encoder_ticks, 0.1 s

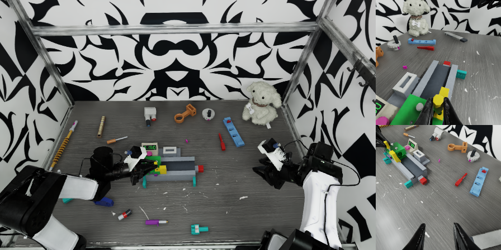R joints -30 62 48 -59 -52 -68, 244 -292 194, 56 58 -59, 73 -68 2, 36. L joints -16 93 25 48 50 16, 296 78 118, 34 -91 -25, -94 -35 -1, 11. Camera -130 -47 861, 64 -1 -77, -1 -100 0
1701,2750,2596,1381,1458,1274,36,1868,3103,2331,2595,2613,2231,11

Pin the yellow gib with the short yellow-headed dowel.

1701,2750,2596,1381,1458,1274,36,1866,3108,2328,2602,2611,2231,0
